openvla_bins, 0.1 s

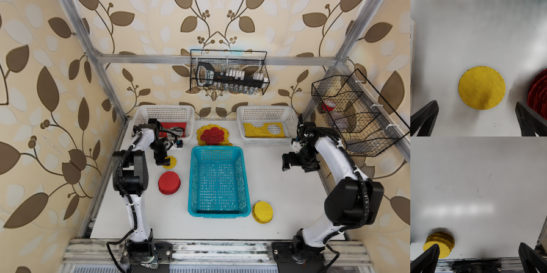R 401 147 839, -1 63 78, 100 5 -3, 93. L -199 103 987, 25 52 82, 19 80 -56, 92. Camera 900, 0 -62 -79

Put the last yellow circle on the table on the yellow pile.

128 128 128 128 128 128 255 128 128 129 129 128 128 255
